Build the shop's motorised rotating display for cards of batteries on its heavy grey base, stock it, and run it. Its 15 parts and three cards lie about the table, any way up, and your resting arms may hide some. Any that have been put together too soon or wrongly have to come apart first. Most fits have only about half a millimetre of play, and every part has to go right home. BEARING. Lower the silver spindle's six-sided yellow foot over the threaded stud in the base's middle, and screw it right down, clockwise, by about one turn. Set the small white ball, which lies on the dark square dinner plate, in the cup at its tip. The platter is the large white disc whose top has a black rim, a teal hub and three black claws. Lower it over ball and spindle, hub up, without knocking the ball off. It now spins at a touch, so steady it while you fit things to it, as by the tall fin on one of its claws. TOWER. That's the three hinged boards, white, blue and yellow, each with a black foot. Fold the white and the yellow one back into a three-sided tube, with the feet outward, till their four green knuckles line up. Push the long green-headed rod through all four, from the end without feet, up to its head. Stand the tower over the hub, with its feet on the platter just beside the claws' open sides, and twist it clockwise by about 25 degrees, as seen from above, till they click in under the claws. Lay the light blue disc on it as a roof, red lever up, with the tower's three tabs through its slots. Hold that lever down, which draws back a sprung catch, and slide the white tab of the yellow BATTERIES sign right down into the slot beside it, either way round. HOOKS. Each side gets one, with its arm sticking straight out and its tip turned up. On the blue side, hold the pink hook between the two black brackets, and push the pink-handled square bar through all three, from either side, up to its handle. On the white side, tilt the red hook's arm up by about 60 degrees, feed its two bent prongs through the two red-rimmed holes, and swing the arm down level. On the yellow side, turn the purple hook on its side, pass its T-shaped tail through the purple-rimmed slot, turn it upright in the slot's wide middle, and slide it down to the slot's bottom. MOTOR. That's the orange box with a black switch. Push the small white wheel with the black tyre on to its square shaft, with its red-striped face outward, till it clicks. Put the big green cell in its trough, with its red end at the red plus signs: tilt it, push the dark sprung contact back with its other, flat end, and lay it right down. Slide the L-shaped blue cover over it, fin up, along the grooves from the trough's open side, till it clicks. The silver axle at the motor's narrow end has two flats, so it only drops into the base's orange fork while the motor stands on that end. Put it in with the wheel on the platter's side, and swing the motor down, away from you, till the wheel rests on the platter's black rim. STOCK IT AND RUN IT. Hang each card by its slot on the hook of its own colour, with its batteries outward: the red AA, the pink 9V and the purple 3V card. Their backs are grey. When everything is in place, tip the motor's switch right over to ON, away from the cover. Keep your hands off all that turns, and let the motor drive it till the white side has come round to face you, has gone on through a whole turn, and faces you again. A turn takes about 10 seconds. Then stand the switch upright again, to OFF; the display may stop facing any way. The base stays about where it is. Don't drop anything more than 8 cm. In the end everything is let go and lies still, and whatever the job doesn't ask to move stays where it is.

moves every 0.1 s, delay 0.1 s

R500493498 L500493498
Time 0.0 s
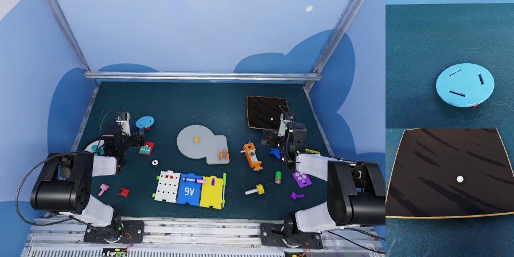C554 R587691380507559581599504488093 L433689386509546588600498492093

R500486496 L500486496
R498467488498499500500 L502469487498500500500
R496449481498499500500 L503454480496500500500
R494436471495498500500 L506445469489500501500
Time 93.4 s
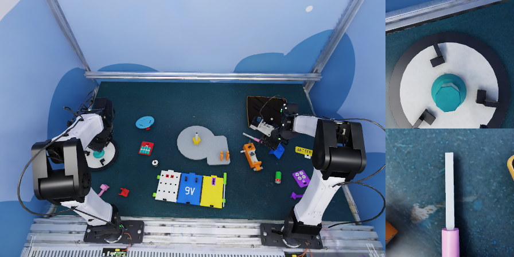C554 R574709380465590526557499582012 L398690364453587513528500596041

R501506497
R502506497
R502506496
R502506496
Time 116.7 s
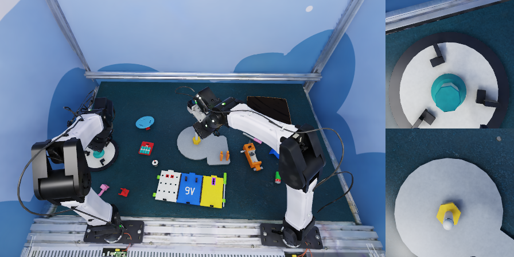C554 R506681377474591532578500562023 L398690364453587513528500596041

R499499502
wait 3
L498503500
L497506501
L494513501
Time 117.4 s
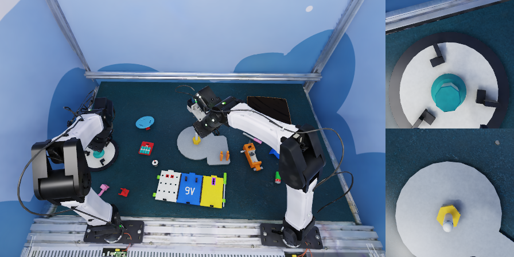C554 R505681377474591533578500562023 L398690364453587514528500596041

L491519501
L491519500
L492519502
L494517503
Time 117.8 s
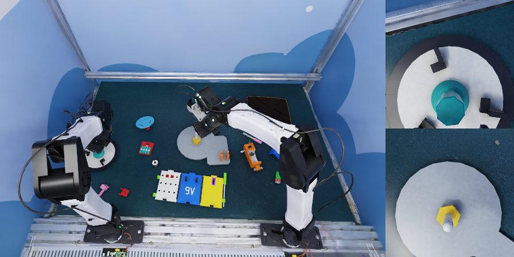C554 R505681377474591533578500562023 L396693364453587514527500596041

L494517502
L495517501
L495516501
L495515501
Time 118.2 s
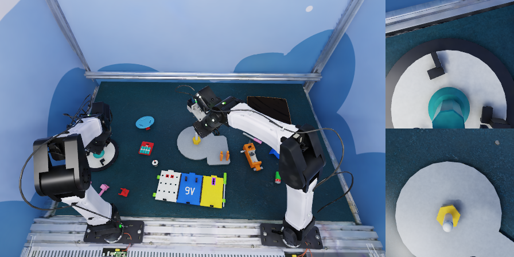C554 R505681377474591533578500562023 L394696365453587514527499596041

L496514500
L497513499
L498512499
L498511499
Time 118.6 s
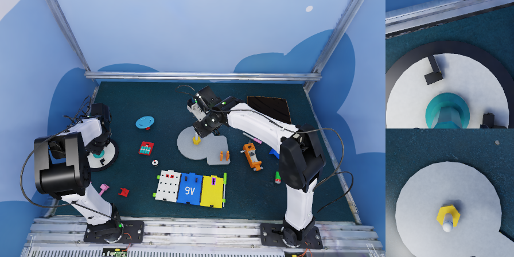C554 R505681377474591533578500562023 L393698366453587515528499596041

L499510498
L499509498
L500508497
L500508497497501499500
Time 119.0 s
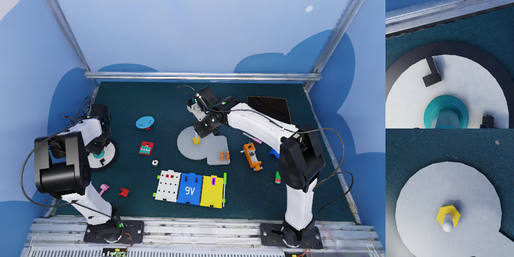C554 R505681377474591533578500562023 L393698366453587515528499596041

L500508497497500499500
L500508497
L500505498
hold
hold
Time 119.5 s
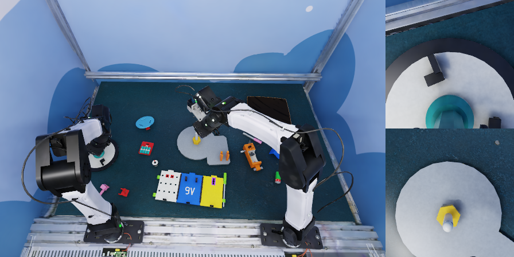C554 R505681377474591533578500562023 L393701365453587513528501596041

hold
L500499500500500500492
L500499500500500500492
L500499500500500500472
L500499501500500500476
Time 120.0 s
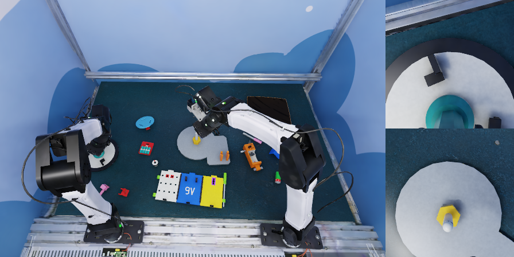C554 R505681377474591533578500562023 L393701365453587513528501596029

L500499500500500500486
L499499501501500500486
L499499501501500500486
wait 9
L501496500
L501493500
L500485500
L500477501
L500474501
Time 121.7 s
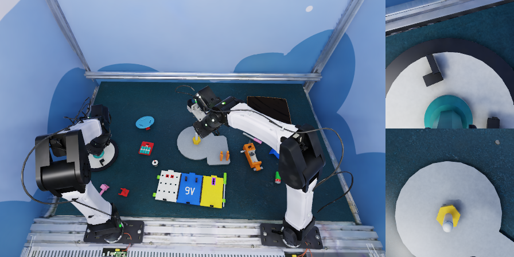C554 R505681377474591533578500562023 L393700365454588513528501596025

L499473505
L499479505
L499484504
L499488504
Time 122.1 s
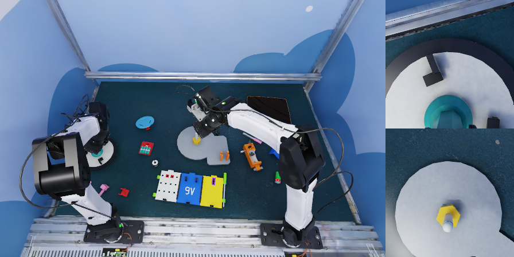C554 R505681377474591533578500562023 L393696365454588512528501596025

L499487505
L498487507503500501490
L498487507503500501490
L499489507503500501490
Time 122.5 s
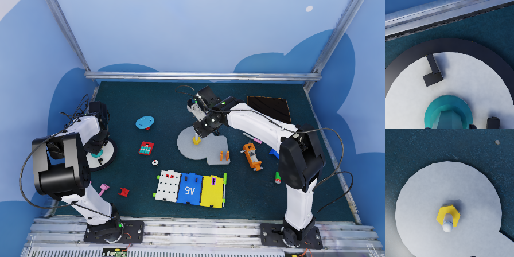C554 R505681377474591533578500562023 L393695364454588512528502596025

L499493504
L500497501
hold
hold
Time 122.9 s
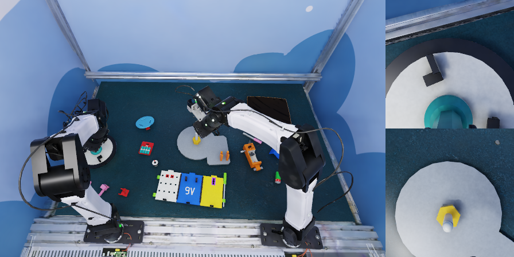C554 R505681377474591533578500562023 L393693366454588513528500596025

hold
R506498497501502500500
R512496494501503500500
R530491485502507500500
R547483476503511501500
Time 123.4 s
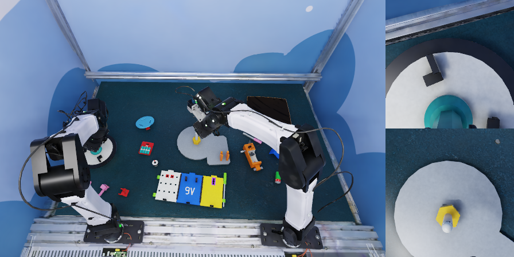C554 R507682376474591532579501562023 L393693366454588513528500596025

R560471471506514502500
R564464472509517504500
R566467472509518503500
R568473470507518502500
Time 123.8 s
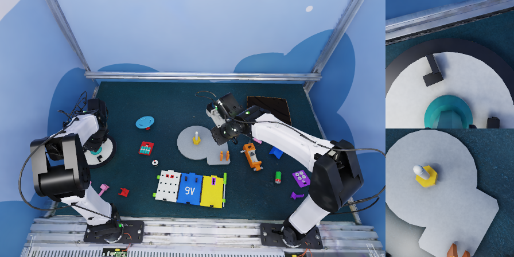C554 R524675366476589539586501551023 L393693366454588513528500596025

R569478469505518501500
R571481466504518500500
R571483463503517499500
R571485461502517499500
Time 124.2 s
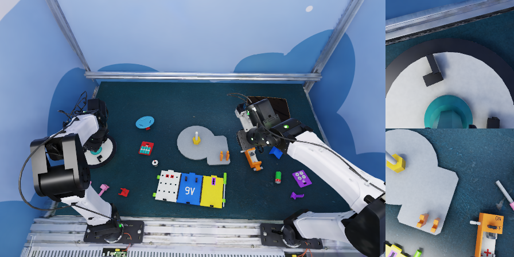C554 R545665358480584550594501535023 L393693366454588513528500596025

R567488461501515499500
R563491462500514498500
R546498467498509498500
R530504473496504498500
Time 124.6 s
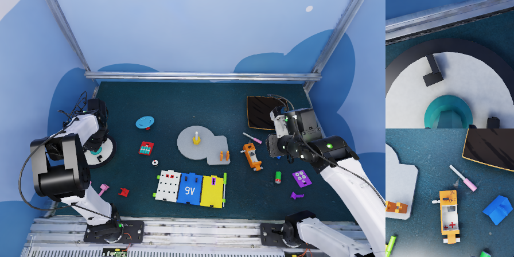C554 R567657348491580559599501515023 L393693366454588513528500596025

R513510480495500499500
R504512485495498499500
R500510489496497499500
R500508491497498499500
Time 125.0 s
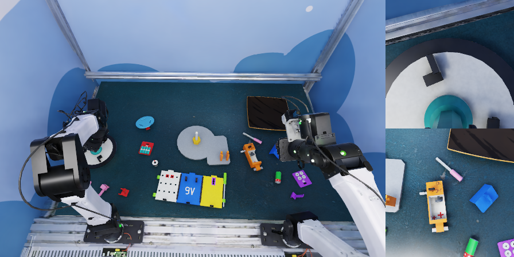C554 R572656344493581558599500511023 L393693366454588513528500596025

R501507492
R501507492
R501506493
R500504495
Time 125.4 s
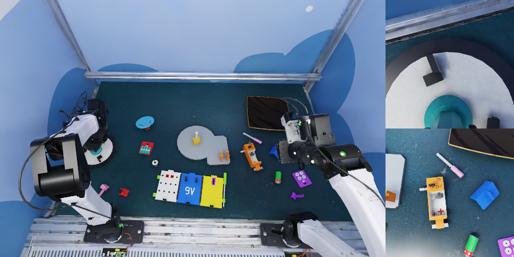C554 R572658343493582557599500513023 L393693366454588513528500596025

R500501498
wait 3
L506497500500502500490
L513494500500504500490
L525487499500507500490
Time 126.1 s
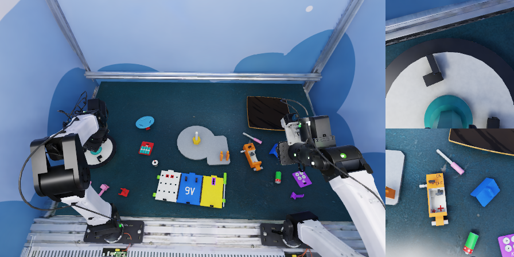C554 R572658342493582556599500513023 L393693366454588513528500596025

L535480498500509500490
L534479496501508500490
L534479494500507500490
L535480492499507500490
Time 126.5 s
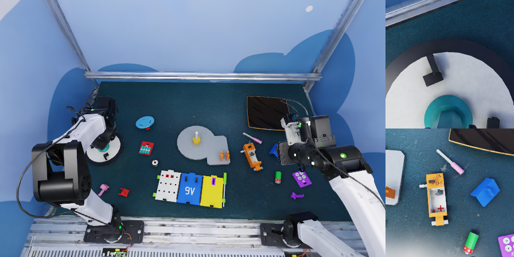C554 R572658342493582556599500513023 L403687366455587519538499592025

L538479492499508500490
L529483492499506500490
L528484491499505500490
L530485491499506500490
